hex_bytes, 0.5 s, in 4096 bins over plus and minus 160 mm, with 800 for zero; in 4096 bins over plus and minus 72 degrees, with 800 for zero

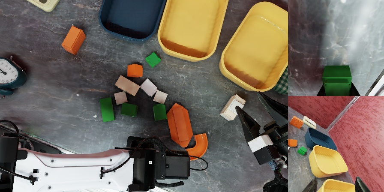R 237 549 64, -62 0 79, 56 -70 44, 50. L 0 722 -55, -1 100 1, -10 1 -99, 31. Camera 743, 2 99 15, 100 -2 0

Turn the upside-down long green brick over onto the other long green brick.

8048028007FF8037FA7BB7B97C46308068AC7ED7AD
